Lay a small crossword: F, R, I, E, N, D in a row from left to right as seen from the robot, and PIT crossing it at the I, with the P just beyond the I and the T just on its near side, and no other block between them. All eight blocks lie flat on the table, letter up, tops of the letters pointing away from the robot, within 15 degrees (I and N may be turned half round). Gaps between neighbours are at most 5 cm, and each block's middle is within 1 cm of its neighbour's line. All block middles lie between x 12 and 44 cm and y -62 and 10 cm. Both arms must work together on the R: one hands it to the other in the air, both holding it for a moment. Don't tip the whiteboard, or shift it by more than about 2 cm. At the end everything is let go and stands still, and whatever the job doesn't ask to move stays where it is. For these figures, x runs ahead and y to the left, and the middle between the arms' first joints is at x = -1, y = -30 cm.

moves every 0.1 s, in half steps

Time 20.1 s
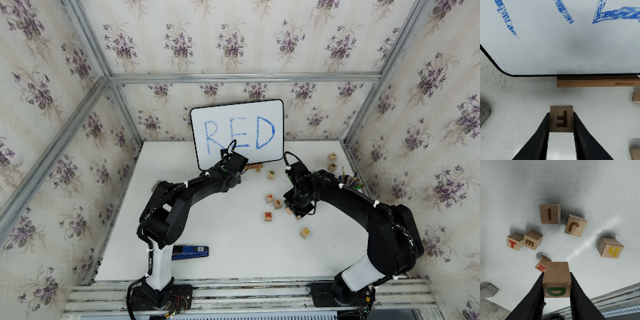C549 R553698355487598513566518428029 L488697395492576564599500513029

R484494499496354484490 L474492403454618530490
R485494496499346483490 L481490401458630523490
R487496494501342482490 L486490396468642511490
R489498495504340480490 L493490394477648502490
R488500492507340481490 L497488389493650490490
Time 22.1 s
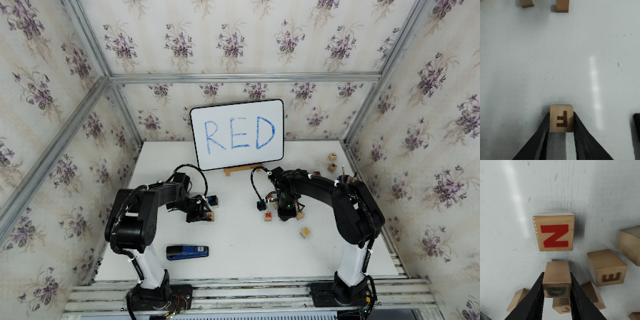C549 R549715357501600496500504600029 L474714355564577502504499400029

R489500503504494501490 L511492497498502491490
R488498505503494503490 L511492497498502491490
R489500503503494503490 L509492496498502491490
R489500503503494503490 L509492496500502494490
R489500501504494501490 L507492498
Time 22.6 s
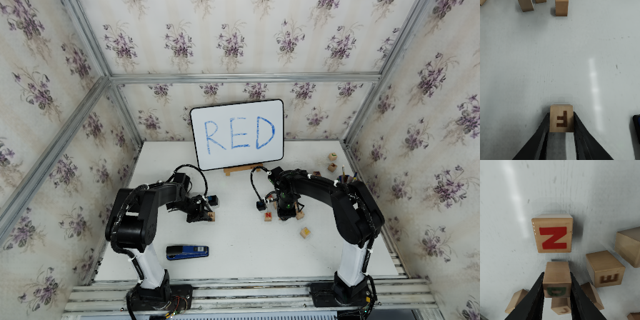C549 R549715357501600497499503600029 L475714355565576501503499400029

R492500500 L504494499
L502496499
L502496501
hold
hold
R504500499
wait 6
R505504497496502499506 L498502499499500502508
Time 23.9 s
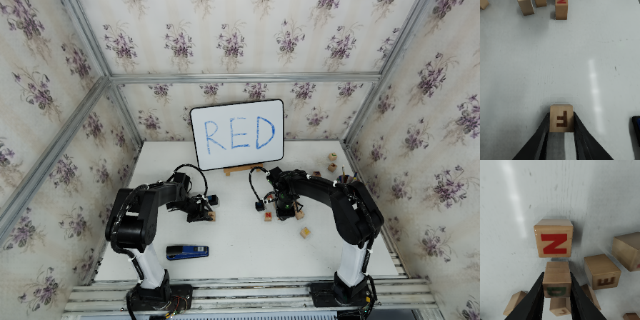C549 R548715358500600498497502600029 L475713355567575501503499400029

R508510494 L498506499498500501500
R506510493496502499517 L498506499498500501518
R506510493496502499516 L498506499498500501517
R505506497496502499511 L499508498498500501510
R503506497 L499508498
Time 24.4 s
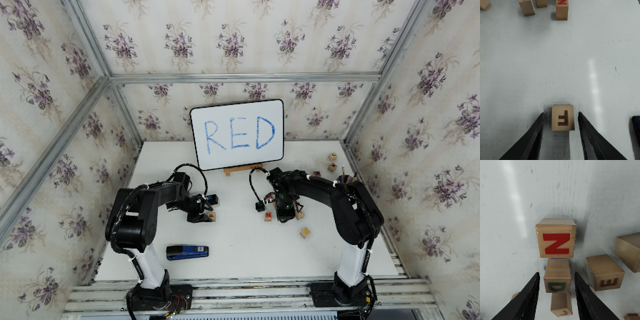C549 R548715357501600498497502600045 L475713356567575501503499400045

R503506497 L499508498
R503506497 L499508498
R502460499510502507500 L499466498515500500500
R502414501525500515500 L498424499530500498500
R516394530524500509500 L498418499524476509500
R529390565520498502500 L498432499511452518500
R561434605511496484505 L494472498485416529506
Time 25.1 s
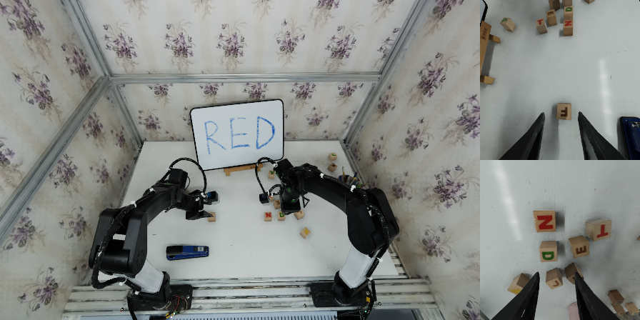C549 R550704361496600507498493600045 L476701356565575515509512401045

R588476621502492471505 L491500504471390535506
R604506622497488460507 L482508513463370535506
R609512619495486453500 L474506519461356534500
R606502622499484452506 L469506522456348529506
R607494627499484452500 L470500525455346525500
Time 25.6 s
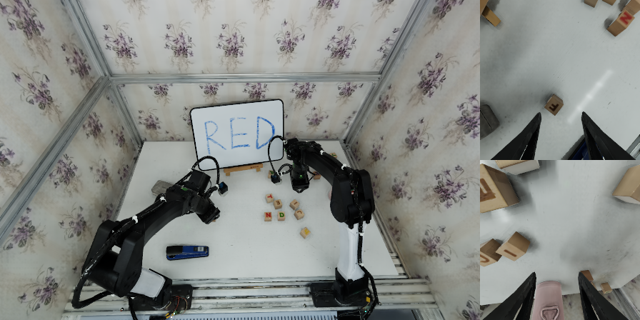C549 R569704391517598509495492600056 L478700354529592526572497430057

R607494620499484454505 L470508518456354516505
R607496612498486458500 L468516503455364512500
R585496579495488467500 L470514495466392509500
R565492554493490475500 L477510493476414505500
R538490521492492483500 L481504494486444504500
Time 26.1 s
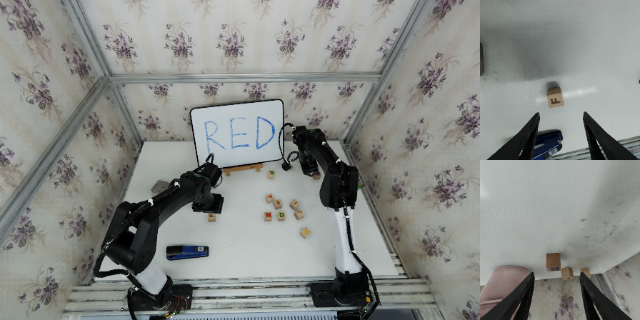C549 R586705413534593512490491599059 L476701355511598515599490491060

R518490501493494488500 L486502498494466507500
R505492489492494491500 L488500505500482506500
R502494492496496493500 L490502507502488507500
R501494498498496493500 L491502510504492507500
R500494500499496496500 L491502510504494507500
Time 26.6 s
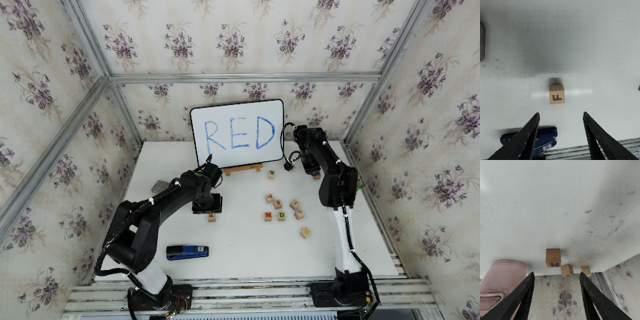C549 R588705412537592510488495599059 L476702354509599513600490501060

R498494499 L493500508505496506500
R496496501 L496500507
R495496503 L498500506
R495498503 L501498504
R496500501
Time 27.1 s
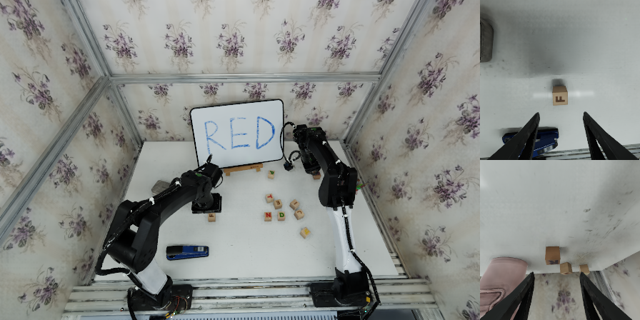C549 R588704413538592510486495599059 L474702355506599514600493503060

R498504499
R501504498
R501504498
R501504498
R501504498
R501504498
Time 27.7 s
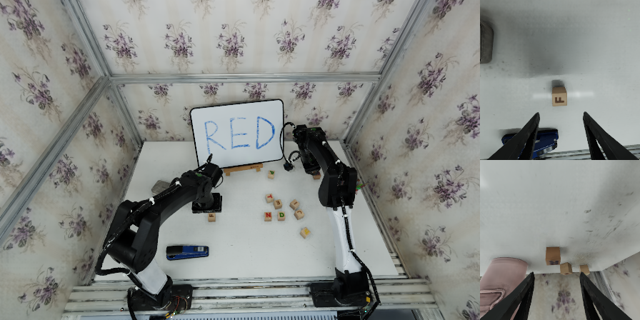C549 R588704412538592510486495599059 L475702355506599515600493503060

hold
hold
hold
hold
hold
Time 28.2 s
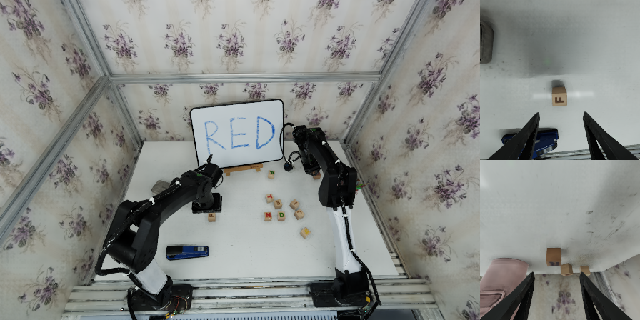C549 R588704412538592510486496599059 L475702355506599515600493503060

hold
hold
L501530502491500504500
L505560506481500509500
L503580503474500511500
L501584496473500513500
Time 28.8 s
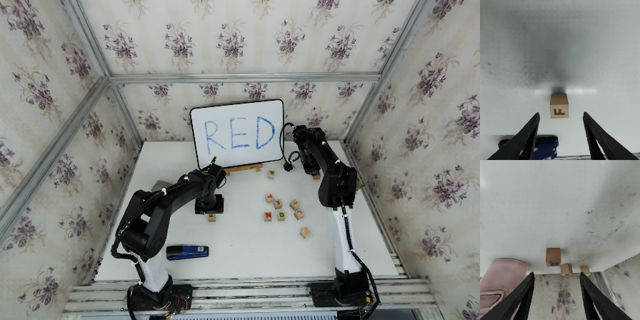C549 R588704412538592510486495599059 L475710356502600505600498503060

L496558491481500509500
L498536493488500505500
L498516493493500502487
L498510493496500501487
L498508493496500501483
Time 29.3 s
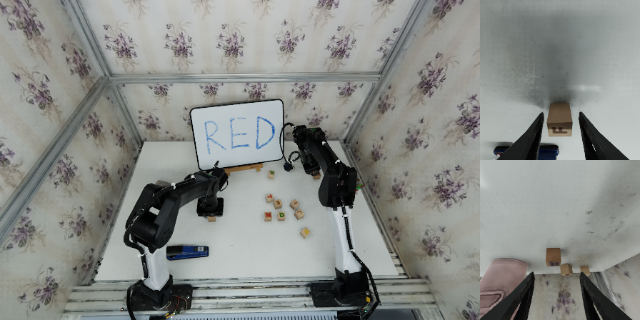C549 R588704412538592510486495599059 L475716356500600501600500503045

L496508493496500501490
L496508493495500503494
L496508493
L496508493
L496504493
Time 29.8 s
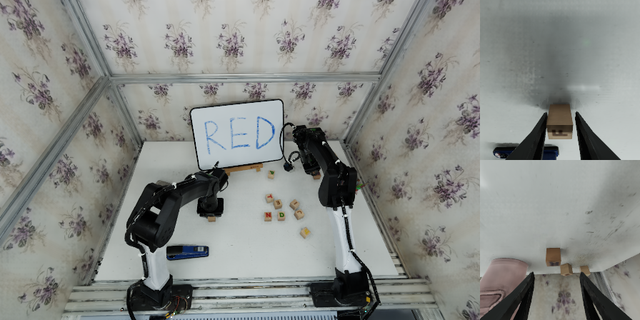C549 R588704412538592510486495599059 L475716356499600500600501503038

L497502495498500501481
L497500495498500501481
L497500495498500501490
L499500498498500499490
L501458498510500495490
L501418502524500488490
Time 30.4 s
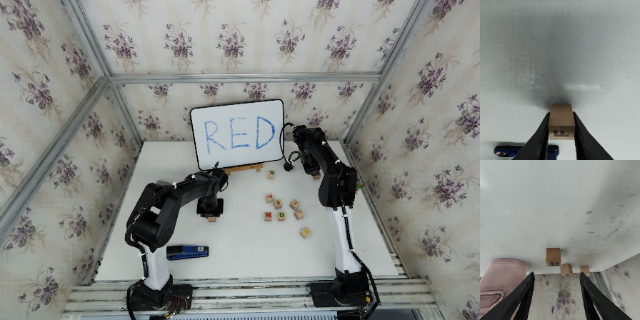C549 R588704412538592510486495599059 L475715355500600500600500503029

L501386502536500483490
L501372504542500479490
L498416499526534489490
L495464494508566502490
L496500493497602516490
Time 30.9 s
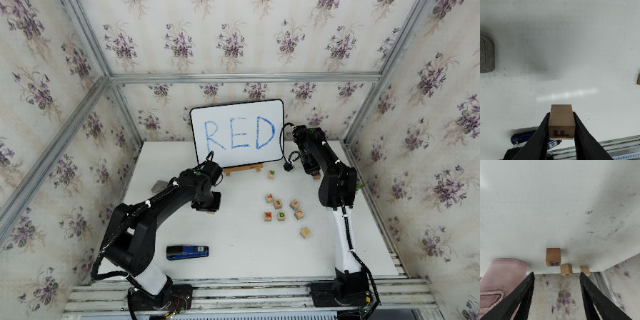C549 R588704412538592510486495599059 L475698355508599515599494485029

L496504499498624520490
L499502504503638520490
L499500504507646519490
L498502506511648518490
L500502508516650517490
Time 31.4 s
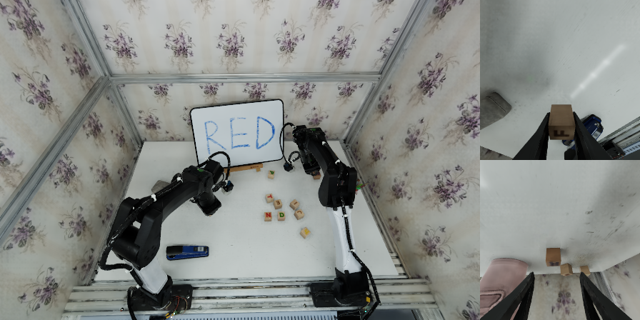C549 R588704412538592510486495599059 L475700354506599509564503423029

L500512508516630515490
L500524506515608513490
L500548508504572509490
L504562514493544508490
L506566514490524507490
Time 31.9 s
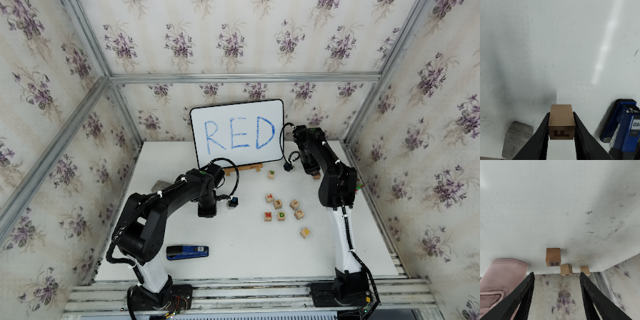C549 R588704412538592510486495599059 L474708354502600504508504400029

L505558512490512505490
L507532512498508501490
L507520512500504500490
L507508512
L507504512
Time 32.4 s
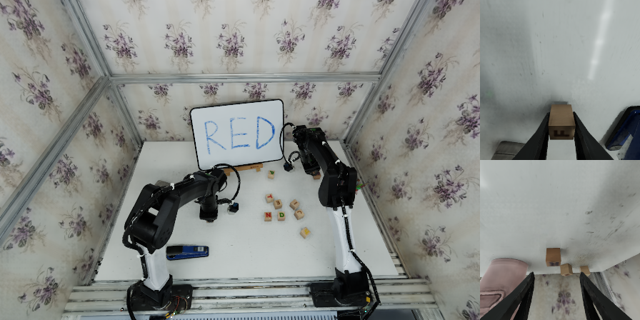C549 R588704412538592510486495599059 L474715354498600497505497400029

L507498512505502497490
L506496514507502498490
L506496514507502498490
L507498512505502497490
L505498510
L504498507
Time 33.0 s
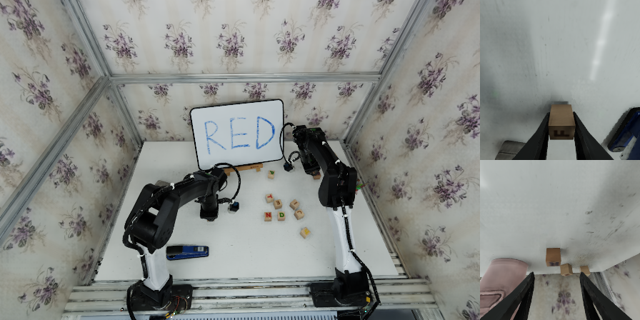C549 R588704412538592510486495599059 L474715355499600499504499400029

L503500503
hold
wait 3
R515518498496504499500
R528536498492508498500
R534556497488510497500
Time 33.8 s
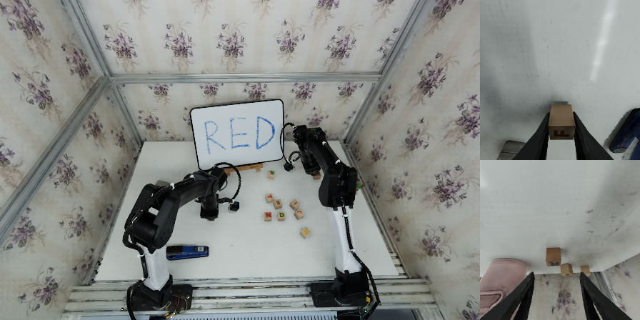C549 R588704412538592510486495599059 L474715356499600500504500400029

R538576497484510497500
R531580494484508497500
R521574493484506497500
R509552492488502497487
R504540495490502497487
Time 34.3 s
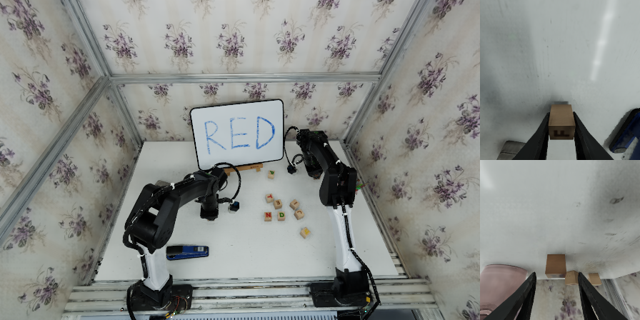C549 R594711412539592503491500600051 L474715356499600500504500400029

R502534494492502498482
R504534495492502498489
R504534495492502498494
R504534495492502498500
R502534494492500498500
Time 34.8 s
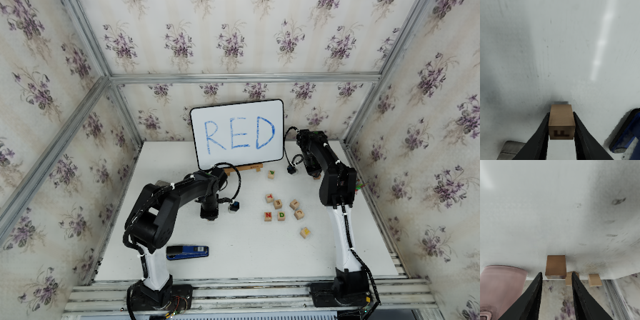C549 R594712412539592503491500600037 L474715356499600500504500400029

R502530494492500498500
R501518496496500499481 L502504499499502502508
R502506499498500499481 L507510498
R502498501500500500489 L506508500498502501518
R500498500500500500490 L502504501499500502517
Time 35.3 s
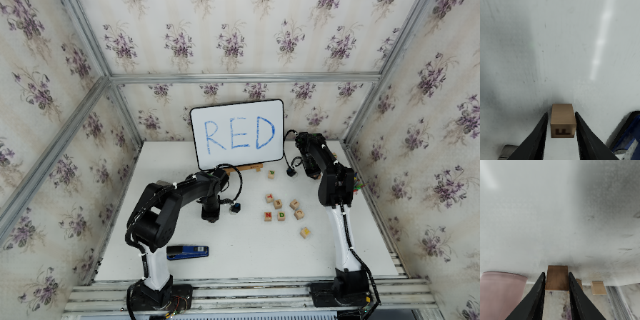C549 R594716411539592500491504600029 L475716355499600498502498400036

R500498500500500500490 L499500504500500500510
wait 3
R499458502508500500490 L498452501514500494500
R501420504516500501490 L499404502531500486500
R501388504524500503490 L499378502542474483500
R501358504530500503490 L498376499545448482500
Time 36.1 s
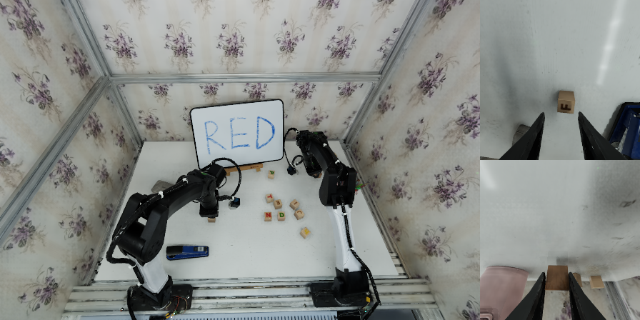C549 R594710411539592503491500600029 L476703356506599513507513401046

R468374487544516507490 L503408497544412471508
R436408469555534512490 L509438490542388462508
R409446455568554524490 L519452493542374441509
R386456469586566533490 L529446506548366427505
R386454484601578546490 L532444518548364408507
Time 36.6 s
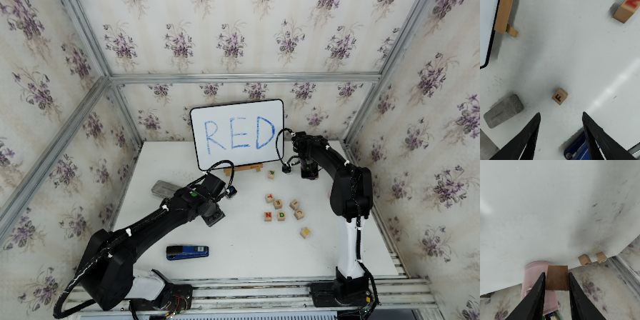C549 R582700398536591519515475596029 L480692350514590542566523429059

R393446494608588558490 L537442523545364394500
R401442503608592573490 L538442528539370380507
R403442503605592585490 L542438529536376369500
R403442503599590597490 L544436529531386357506
R402442501594588608490 L544432529527394350500
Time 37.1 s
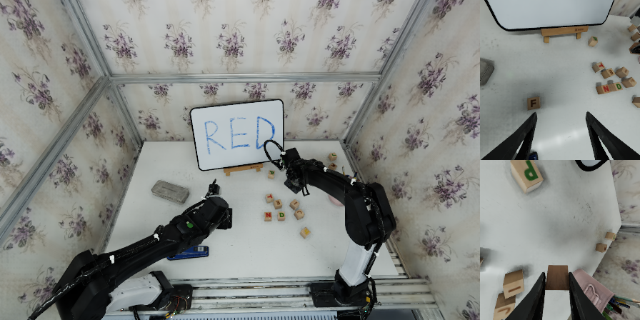C549 R566698389522585549570451553029 L489689349526568569596473490069

R400438500586584619490 L545430532521404342506
R397434497580578627490 L547428532516412338500
R395432497571574637490 L545430532512426350505
R394428492565568644490 L539436530510440364500
R395426490555562649490 L531444530509452384500
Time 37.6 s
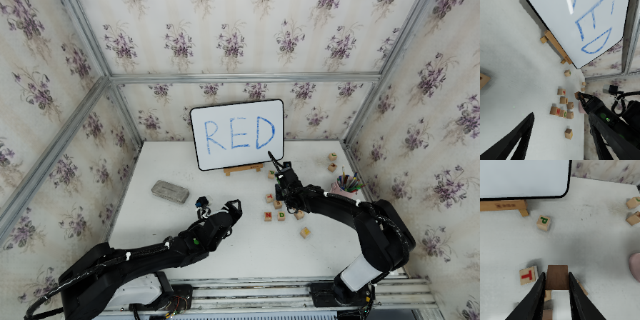C549 R550697381501570571600499500029 L499685351535541584546414523076

R394422486547556653490 L524448526509462398500
R390418483538550657490 L519452522507470417500
R390416478531544659490 L514458517508476429500
R387414472523536659490 L503462511508482450500
R387410465514530658490 L496470507508486467500
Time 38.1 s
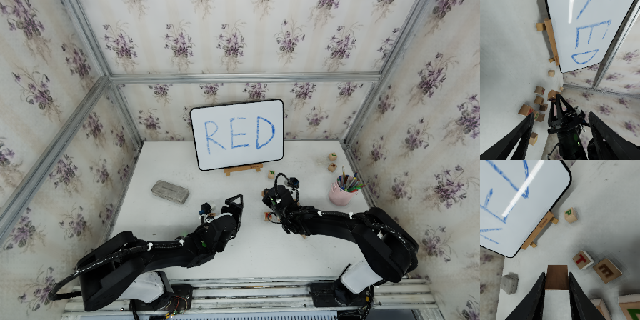C549 R533695374478553582573565477029 L504682354538528588508404527076

R394412465510524645490 L488474505509488478500
R404418466505518626490 L489480503507490483500
R430434476505514597490 L487486502506492487500
R455444483504512572490 L487488502505492491500
R479450494506510550490 L489490501504494493500
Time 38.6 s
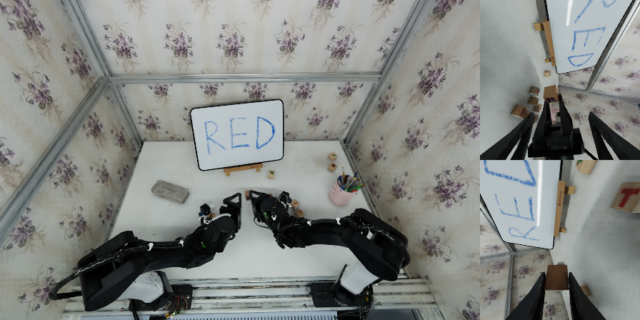C549 R515689367459535584518594470029 L504680354537524590500403526076

R492456498509508534490 L493488502504496495500
R498462499510506524490 L496490501
R500468500511504518490 L498494499
R499470498511502514490 L498496499
R499472498511502512490 L500496500
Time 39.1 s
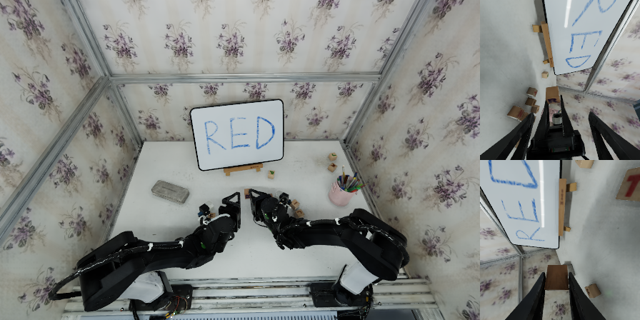C549 R515687367459531586507595469029 L503679355535522591498403524076

R499474498510502509490
R498474499508502509490
R499478502507500506490
R499484502505500506490
R500488500
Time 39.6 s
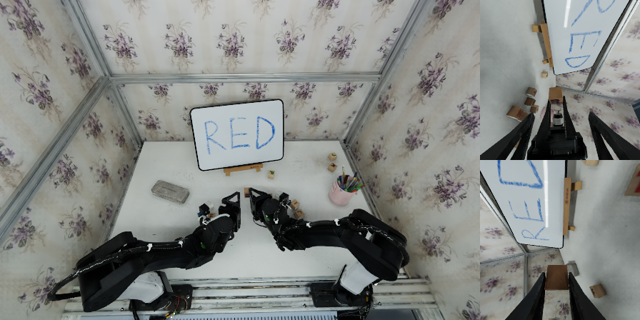C549 R514684367458526587503596473029 L503679355535522591497403524076

R500492500
R500494500
R502496501
hold
hold
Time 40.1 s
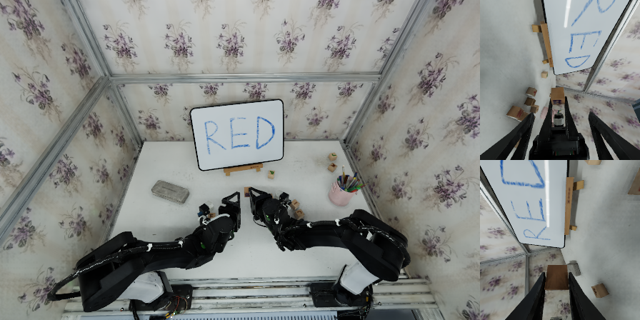C549 R514683367458525587502596473029 L503679355535522591497403524076

hold
hold
hold
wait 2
L515504519498496499500
L528512539494492498500
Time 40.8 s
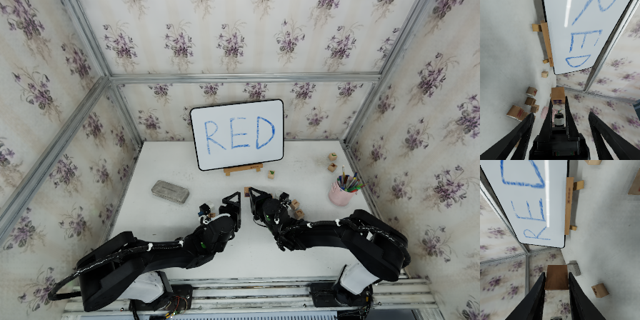C549 R514683367458525587502596473029 L503679355536522591498403525076

L531518557494490500500
L521526564493486502500
L509524557495488503500
L509522548496490501500
L504518530498492501486
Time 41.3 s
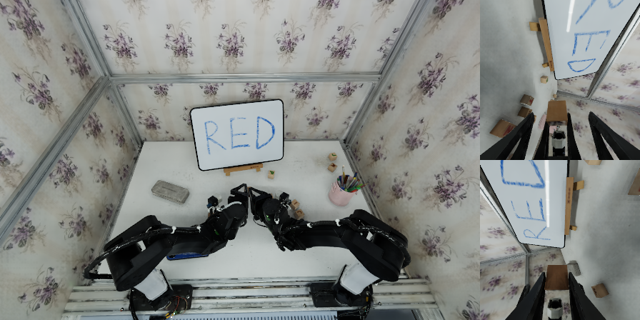C549 R514683367458525587502596473029 L509681366530526592498404527073

L503516520498494501486
L499512510498496499479
L498510508498496499486
L496512507498496499492
L496512507
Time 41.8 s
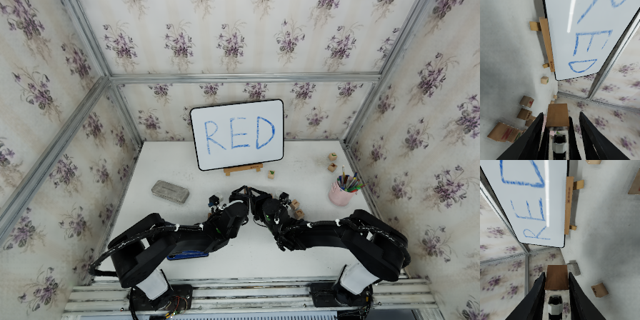C549 R514684367458525587503596473029 L510683367529526592498404528049

L496510507
L496502505
L497496503501498498489
L499496502502498499489
L498498499502500499494
